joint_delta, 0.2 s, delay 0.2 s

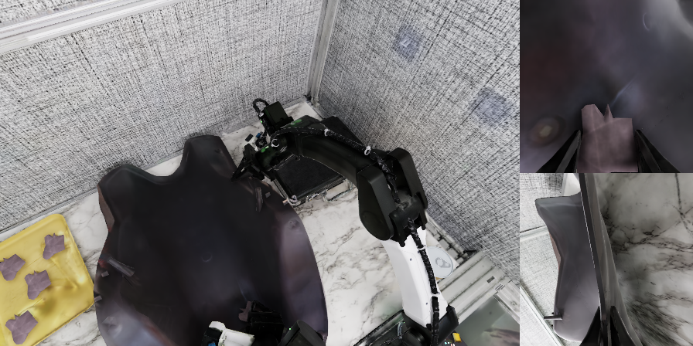R joints 4 136 111 -44 -53 43, 515 -141 110, 18 80 -57, -39 -47 -79, 8. L joints -71 102 55 -19 -37 -115, 212 -17 63, 67 -12 -73, 55 -58 60, 50. Camera 152 -2 752, 46 -27 -85, -51 -86 -1

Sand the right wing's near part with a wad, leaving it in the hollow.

R500500500500500500494 L506499504499500511461
